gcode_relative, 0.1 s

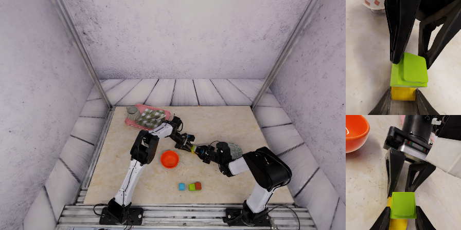R 339 -94 53, 57 70 -43, 80 -37 47, 31. L 369 -53 21, -32 -74 -59, -91 41 -2, 30. Camera -95 51 895, 65 1 -76, 1 -100 0

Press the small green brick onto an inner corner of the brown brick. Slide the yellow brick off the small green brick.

T1 G91 G1 X0.2 Y0.0 Z0.6 A0.0 B0.0 C0.0 S0.0
T2 G91 G1 X0.0 Y0.0 Z0.0 A0.0 B0.0 C0.0 S0.0
